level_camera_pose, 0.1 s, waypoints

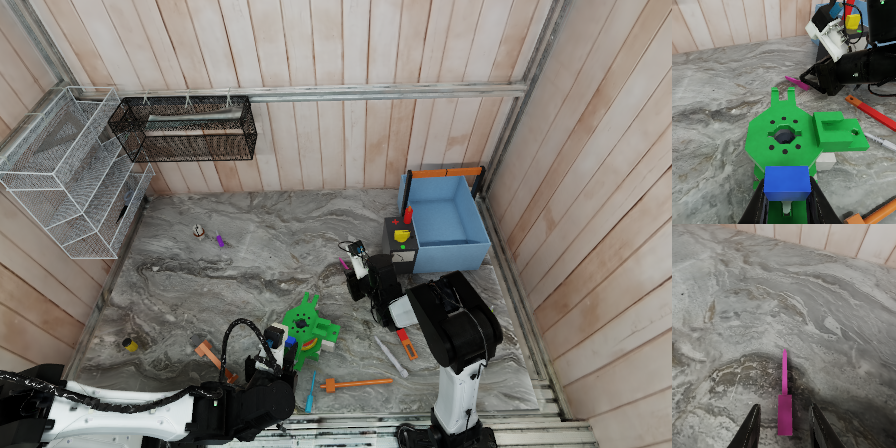R 22 856 533, -42 51 75, 87 0 49, 36. L -123 759 287, 29 39 87, 95 0 -32, 26. Camera 903, -2 78 63, 100 3 0
R506714383458551575587500549036 L469690322529539587595500468026

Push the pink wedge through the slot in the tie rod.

R506718383457551575587500549036 L469690322528540587595501469000
